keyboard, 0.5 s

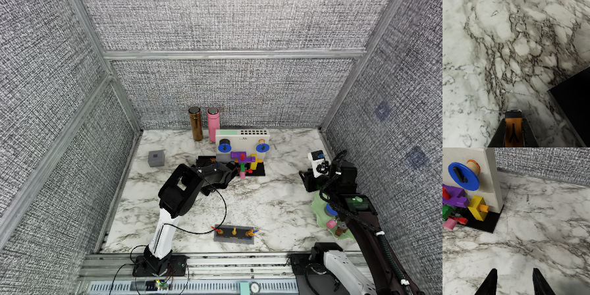R 336 671 412, -21 57 79, 97 0 25, 36. L -117 866 467, -62 70 34, 48 1 88, 16. Camera 887, 0 78 63, 100 1 0

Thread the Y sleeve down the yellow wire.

L> a1 f1 x16
